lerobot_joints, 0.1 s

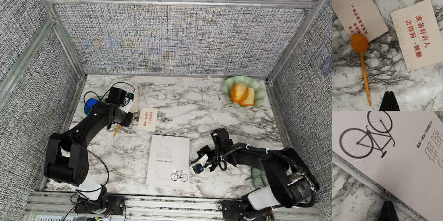R joints 26 87 30 -10 -41 -96, 193 -93 29, -2 71 -70, 76 47 46, 0. L joints -10 93 64 -37 0 11, 368 237 104, 40 -8 -91, -35 -93 -7, 0. Camera -132 24 933, 56 2 -83, 4 -100 0
{"right_j1.pos": 25.9, "right_j2.pos": 86.6, "right_j3.pos": 29.6, "right_j4.pos": -9.9, "right_j5.pos": -41.1, "right_j6.pos": -96.4, "right_grip.pos": 0, "left_j1.pos": -9.7, "left_j2.pos": 92.7, "left_j3.pos": 63.8, "left_j4.pos": -36.9, "left_j5.pos": 0.4, "left_j6.pos": 11.2, "left_grip.pos": 0}

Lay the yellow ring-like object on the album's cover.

{"right_j1.pos": 17.2, "right_j2.pos": 80.1, "right_j3.pos": 33.2, "right_j4.pos": -25.6, "right_j5.pos": -44.8, "right_j6.pos": -107.4, "right_grip.pos": 0, "left_j1.pos": -9.5, "left_j2.pos": 99.5, "left_j3.pos": 67.3, "left_j4.pos": -29.5, "left_j5.pos": -10.1, "left_j6.pos": 5.7, "left_grip.pos": 0}
